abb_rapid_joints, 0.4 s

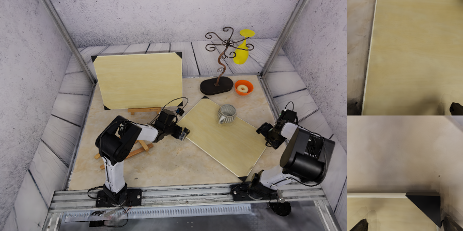R joints -30 87 39 -24 -7 22, 267 -436 25, 34 -6 -94, -74 -63 -23, 79. L joints -36 111 50 17 13 -3, 348 3 22, 44 -60 -67, -69 -70 18, 93. Camera -149 44 891, 56 0 -83, -4 -100 -2
T_ROB_R: MoveAbsJ [-30.0,86.8,39.3,-24.2,-7.1,22.1], vmax, fine, tool0;
T_ROB_R: g_MoveTo 79.4;
T_ROB_L: MoveAbsJ [-35.9,111.1,49.7,17.0,12.7,-2.6], vmax, fine, tool0;
T_ROB_L: g_MoveTo 92.6;

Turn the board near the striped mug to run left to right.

T_ROB_R: MoveAbsJ [-31.8,93.9,45.6,-28.0,-13.3,15.1], vmax, fine, tool0;
T_ROB_R: g_MoveTo 79.8;
T_ROB_L: MoveAbsJ [-36.8,107.4,46.5,13.5,13.2,-4.9], vmax, fine, tool0;
T_ROB_L: g_MoveTo 93.0;
